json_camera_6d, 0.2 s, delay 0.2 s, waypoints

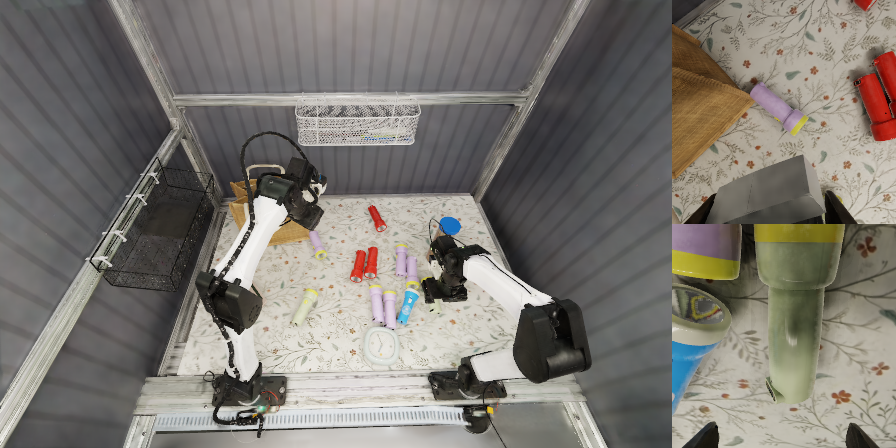R 321 236 858, 1 64 77, 100 -6 4, 66. L -84 -19 828, 15 22 96, 85 47 -24, 56. Camera 903, -1 -62 -78
{"right": {"position": [0.321, 0.236, 0.858], "rotation": [-0.072, -0.768, 0.636, 0.997, -0.063, 0.036], "gripper": 0.066}, "left": {"position": [-0.084, -0.019, 0.828], "rotation": [0.504, -0.856, 0.115, 0.850, 0.469, -0.239], "gripper": 0.056}}

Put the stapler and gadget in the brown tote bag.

{"right": {"position": [0.321, 0.236, 0.858], "rotation": [-0.073, -0.769, 0.635, 0.997, -0.063, 0.038], "gripper": 0.065}, "left": {"position": [-0.134, -0.086, 0.830], "rotation": [0.360, -0.933, 0.003, 0.924, 0.356, -0.138], "gripper": 0.015}}
